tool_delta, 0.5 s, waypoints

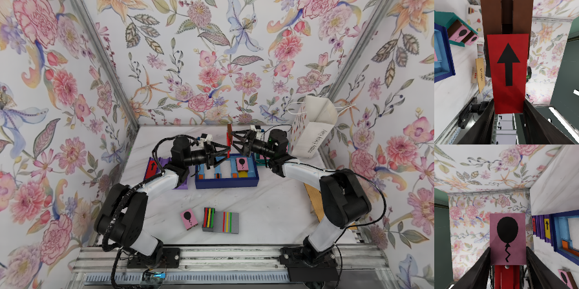R 69 608 539, -90 3 44, 0 100 -6, 53. L 38 601 459, 97 2 22, 1 -100 7, 43. Camera 881, 0 77 64, 100 0 0

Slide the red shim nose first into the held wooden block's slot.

R466498497500487498487 L539496495500516498487
